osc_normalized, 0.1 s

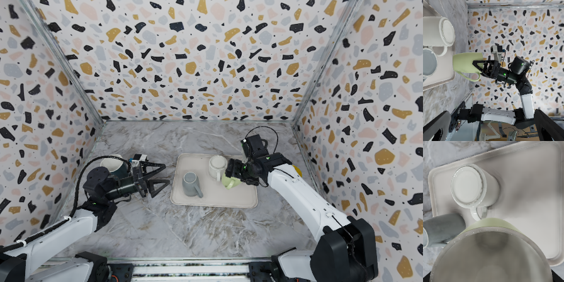R 309 -169 145, 36 28 -89, -12 -93 -35, 81. L 262 93 225, 35 -94 -1, 4 0 100, 94. Camera -59 -55 792, 64 -2 -77, -1 -100 2

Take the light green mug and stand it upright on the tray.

[-0.001, -0.022, -0.015, -0.048, -0.004, 0.016, 0.15, 0.000, 0.000, 0.000, 0.000, 0.000, 0.000, -1.00]
